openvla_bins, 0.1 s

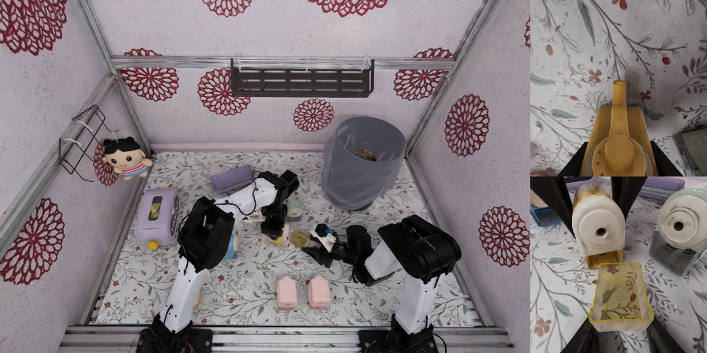R 149 229 933, -79 -9 60, 50 -66 56, 47. L 36 184 930, 8 67 74, 25 -73 63, 47. Camera 879, 0 -65 -76

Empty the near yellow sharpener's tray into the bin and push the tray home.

128 126 128 129 128 129 122 128 128 128 128 128 128 105
